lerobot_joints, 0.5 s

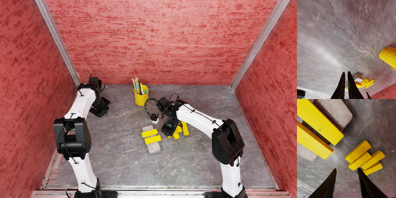R joints 38 119 97 -64 1 -25, 326 -52 79, 7 2 -100, 89 -44 6, 46. L joints 3 112 98 -68 7 -53, 404 306 129, 13 -11 -99, 82 -55 17, 4. Camera -103 68 888, 63 -1 -78, 1 -100 1
{"right_j1.pos": 38.3, "right_j2.pos": 119.2, "right_j3.pos": 97.1, "right_j4.pos": -64.0, "right_j5.pos": 0.9, "right_j6.pos": -25.1, "right_grip.pos": 51, "left_j1.pos": 3.2, "left_j2.pos": 112.3, "left_j3.pos": 97.9, "left_j4.pos": -67.8, "left_j5.pos": 7.0, "left_j6.pos": -53.5, "left_grip.pos": 5}

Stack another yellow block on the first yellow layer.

{"right_j1.pos": 32.4, "right_j2.pos": 108.0, "right_j3.pos": 83.0, "right_j4.pos": -53.7, "right_j5.pos": 2.9, "right_j6.pos": -3.3, "right_grip.pos": 51, "left_j1.pos": 3.2, "left_j2.pos": 112.3, "left_j3.pos": 97.9, "left_j4.pos": -67.8, "left_j5.pos": 7.0, "left_j6.pos": -53.5, "left_grip.pos": 4}
